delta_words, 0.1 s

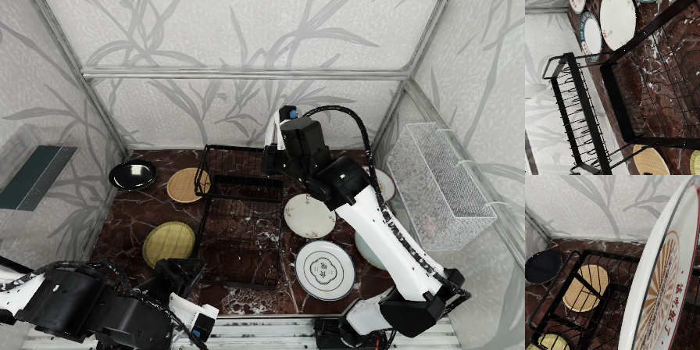R 22 469 453, -42 48 77, 91 28 31, 5. L -129 550 186, 54 56 62, -37 83 -43, 33. Camera 887, 1 78 63, 100 -1 0

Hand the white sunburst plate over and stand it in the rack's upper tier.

R left 3 down 1 away 2 ccw 1 close 5 L left 5 up 2 away 3 tipaway 1 ccw 1 open 1
